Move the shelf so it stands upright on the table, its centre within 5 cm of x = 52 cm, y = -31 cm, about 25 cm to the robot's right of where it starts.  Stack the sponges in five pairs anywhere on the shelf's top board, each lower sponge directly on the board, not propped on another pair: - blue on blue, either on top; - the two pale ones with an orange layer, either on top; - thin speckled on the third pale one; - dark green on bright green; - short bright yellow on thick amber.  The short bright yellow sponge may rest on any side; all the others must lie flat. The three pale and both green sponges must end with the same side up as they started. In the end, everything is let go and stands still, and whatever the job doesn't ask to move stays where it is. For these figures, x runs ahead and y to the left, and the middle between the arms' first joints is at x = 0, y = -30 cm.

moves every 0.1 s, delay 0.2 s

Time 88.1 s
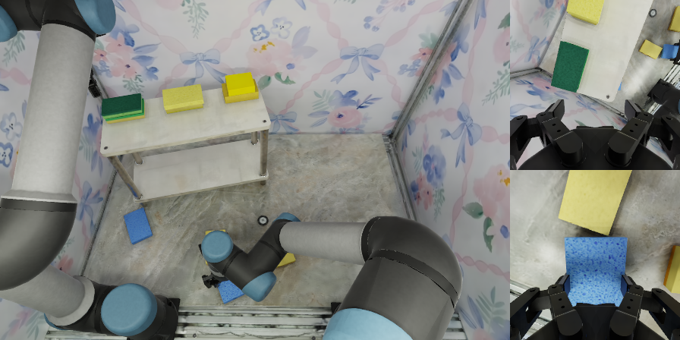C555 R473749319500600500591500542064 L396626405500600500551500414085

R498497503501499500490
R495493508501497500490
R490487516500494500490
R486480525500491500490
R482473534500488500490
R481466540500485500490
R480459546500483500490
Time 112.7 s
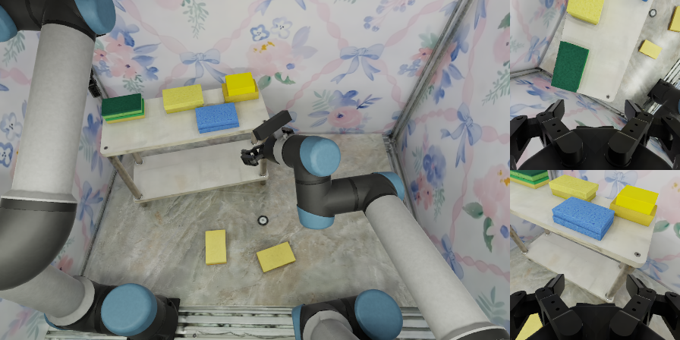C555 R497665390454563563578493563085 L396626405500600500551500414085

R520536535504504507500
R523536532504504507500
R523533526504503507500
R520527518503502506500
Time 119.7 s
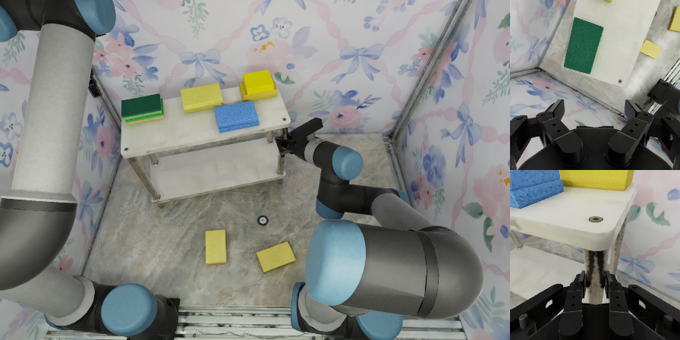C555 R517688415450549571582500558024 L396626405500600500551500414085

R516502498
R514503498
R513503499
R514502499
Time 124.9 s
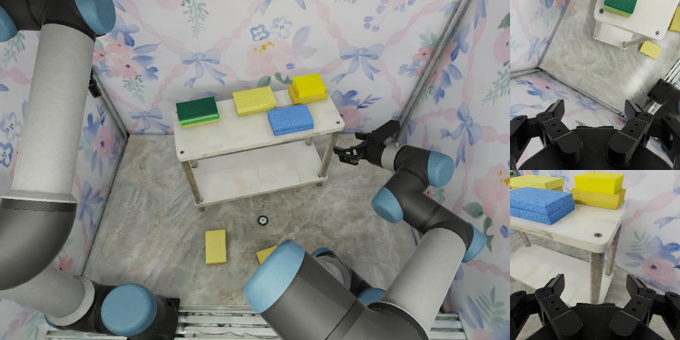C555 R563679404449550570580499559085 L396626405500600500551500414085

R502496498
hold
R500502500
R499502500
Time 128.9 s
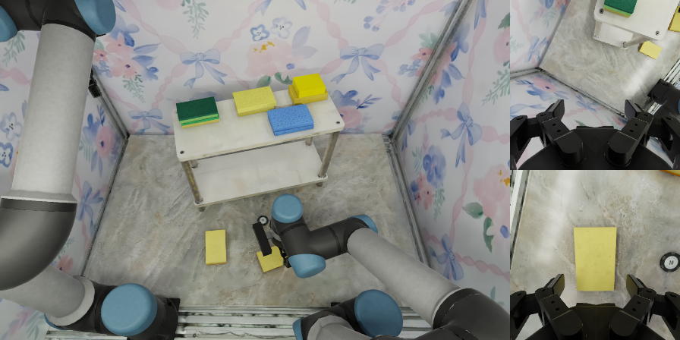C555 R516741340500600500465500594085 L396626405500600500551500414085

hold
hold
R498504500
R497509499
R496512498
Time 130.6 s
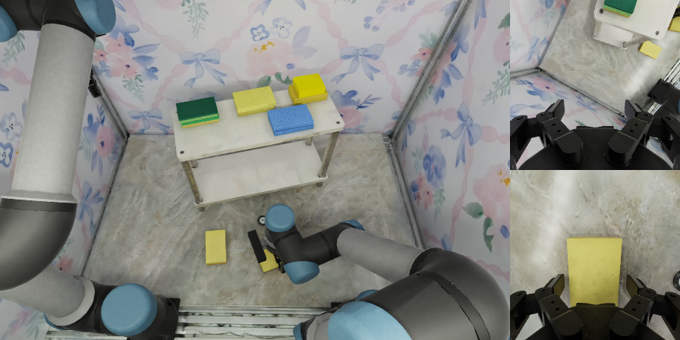C555 R512751339500600500465500594085 L396626405500600500551500414085

R500504498500500500460
R500502499499500500460
R501501499499500500472
R500501499499500500487
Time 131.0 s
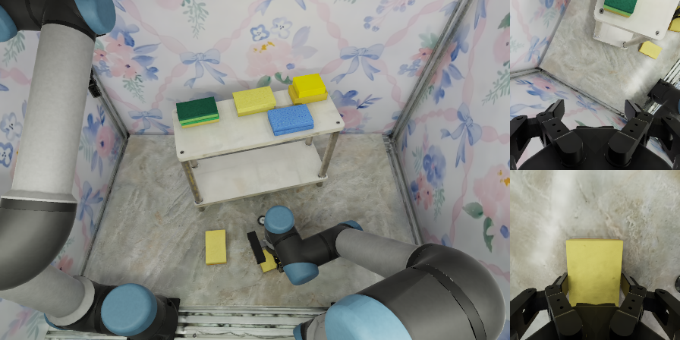C555 R512752339500600500465499594062 L396626405500600500551500414085

R500501499500500500490
R500500499500501500490
R500500500500500500490
R500494500
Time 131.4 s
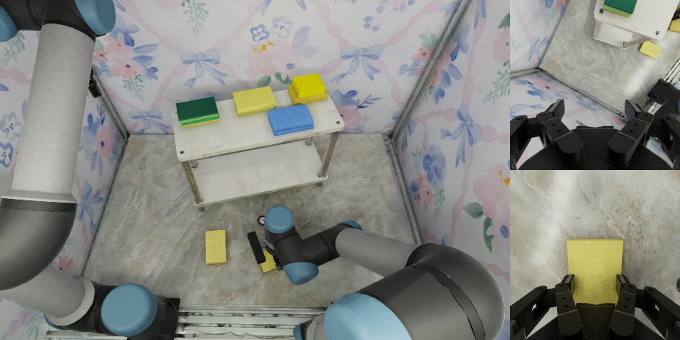C555 R512753339500600500465500594052 L396626405500600500551500414085

R500488500
R500483500
R500483501
R500489501
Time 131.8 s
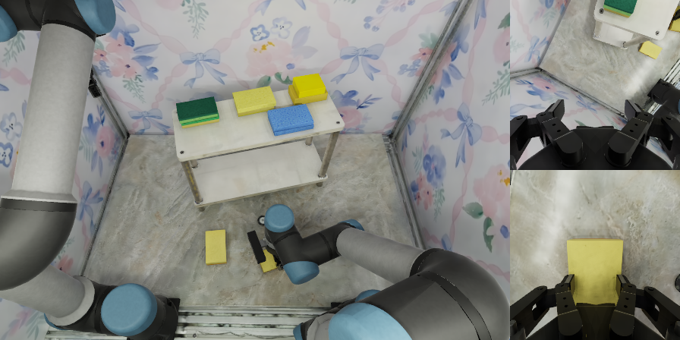C555 R512750338500600499464501593052 L396626405500600500551500414085

R499495502
R499499501
hold
hold
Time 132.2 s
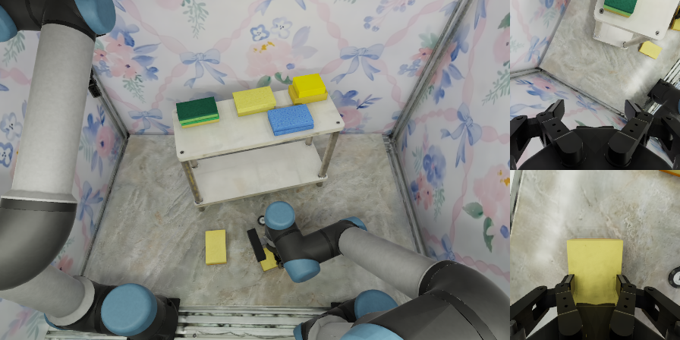C555 R512747338500600500464500593052 L396626405500600500551500414085

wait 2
R498496504
R494487513
R488473525500501500490
R481458535
R477444542
R475431544500501500490
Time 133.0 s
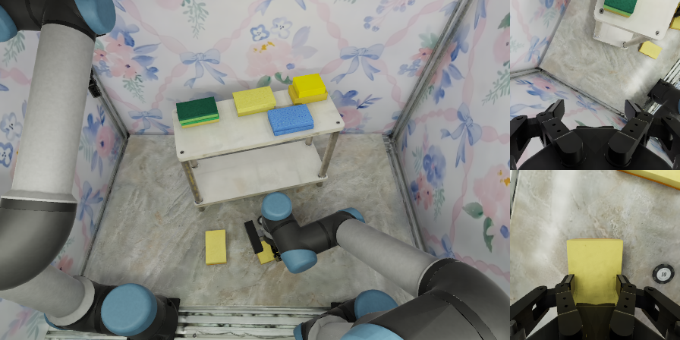C555 R509741344500600499465500594052 L396626405500600500551500414085

R475420543
R476412538500502500490
R479408530
R483406522
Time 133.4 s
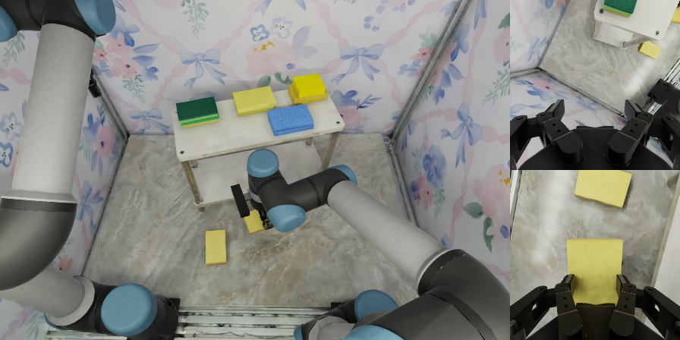C555 R500715360500600500466500594052 L396626405500600500551500414085

R488410513500501499490
R492419506
R495432501
R497449498500501500490
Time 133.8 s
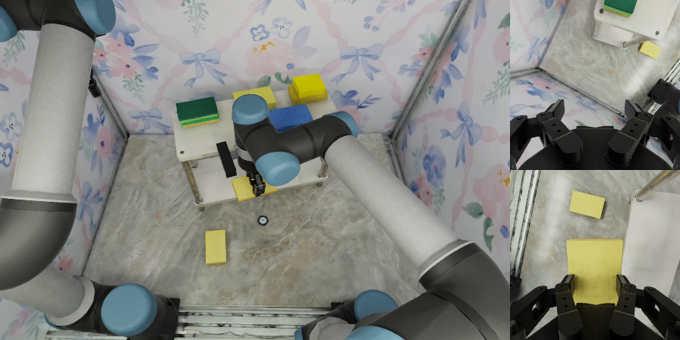C555 R494681368500600500468500595052 L396626405500600500551500414085

R499469498
R500487499
R500497500
hold
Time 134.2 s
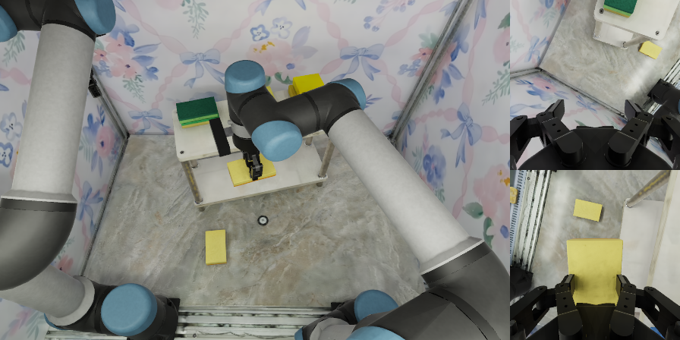C555 R494663367500600500469500595052 L396626405500600500551500414085

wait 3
R496498508
R487493528500502500490
R476489553500505500490
R468489572500506499490
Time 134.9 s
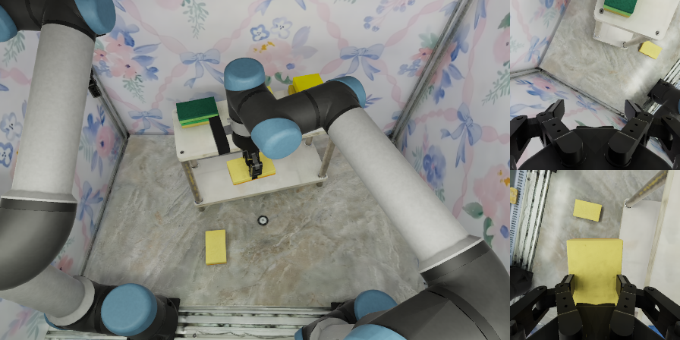C555 R493662369500600500469500595052 L396626405500600500551500414085

R466494577500506499490
R470499569500506499490
R480503547500504500490
R491503522
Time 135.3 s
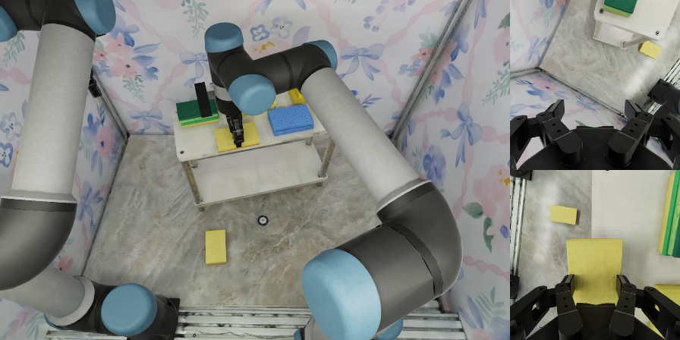C555 R482658394501600500476500597052 L396626405500600500551500414085

R499502506
hold
hold
hold
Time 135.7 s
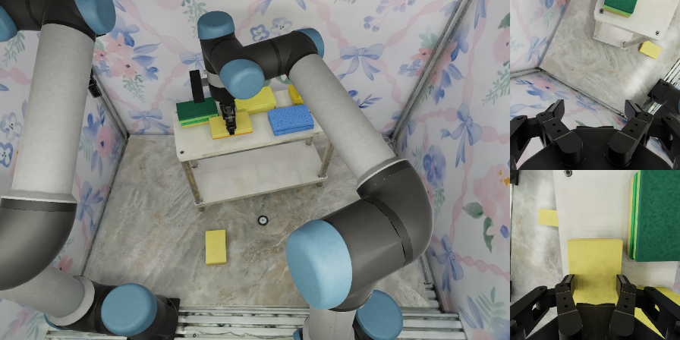C555 R478659402501600500478500598052 L396626405500600500551500414085

hold
R500504500
R500507500
R500509500500501499490
R500508500
R500509500
R500510500
R500508500
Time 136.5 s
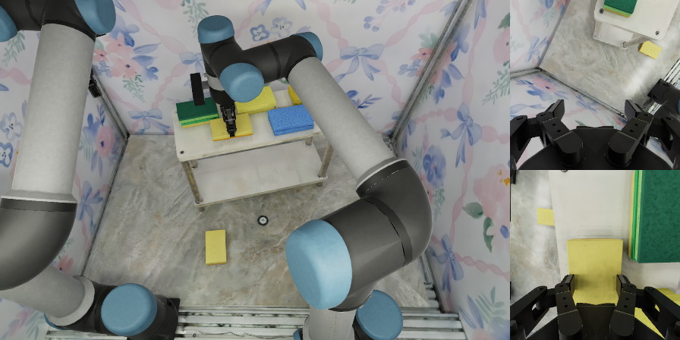C555 R478662402502600500479500598052 L396626405500600500551500414085

R501506500
R501505500
R501504499500500500519
R500502499500500500519
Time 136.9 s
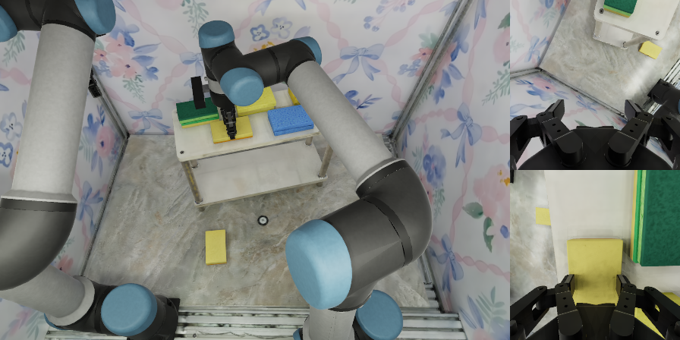C555 R478665403502600500479500598052 L396626405500600500551500414085

R500501499500500500519
R500500499500500500511
hold
hold
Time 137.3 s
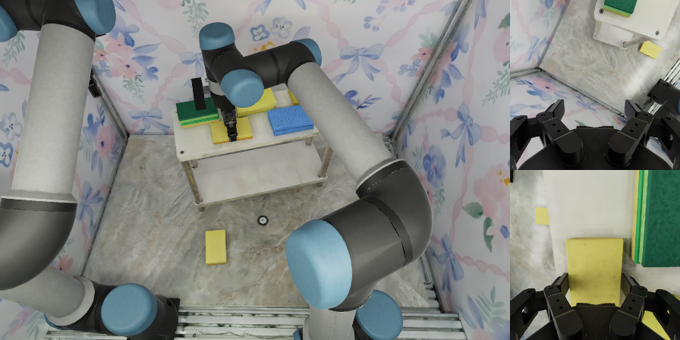C555 R478665403502600500479500598071 L396626405500600500551500414085

R500496499500500500514
R500491500500500500514
R500488500500500500514
R500487500
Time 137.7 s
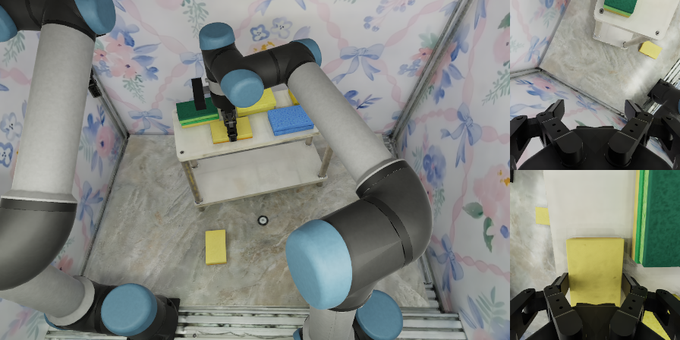C555 R479665402502600500479500598077 L396626405500600500551500414085

R500488500
R500488500
R499493501
R499498501
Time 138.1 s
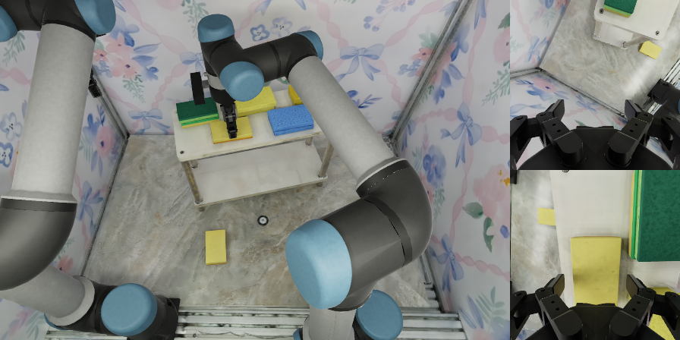C555 R479660402502600500479500598084 L396626405500600500551500414085

hold
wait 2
R490499474500491500500
R475497416500472500500
R469498365500455501500
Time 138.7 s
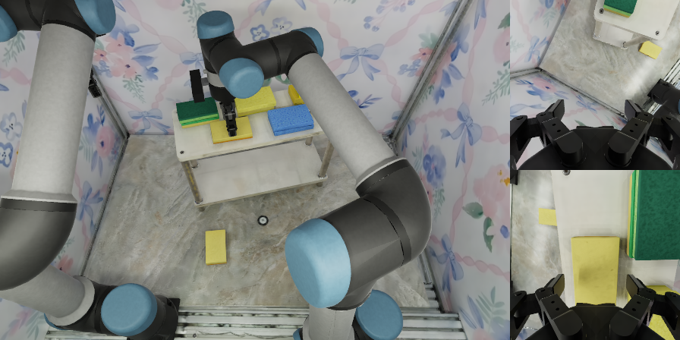C555 R478659402502600500478500598084 L396626405500600500551500414085

R481498400500467501500
R492500432500477501500
R498500475500492500500
R499500480500494500500
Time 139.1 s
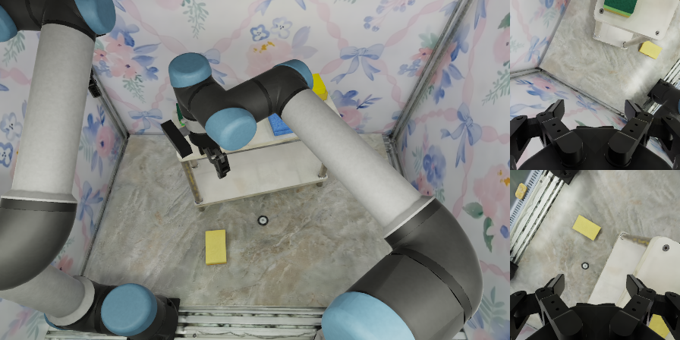C555 R469659366501600500441501581084 L396626405500600500551500414085

hold
hold
hold
R498505501500498500500
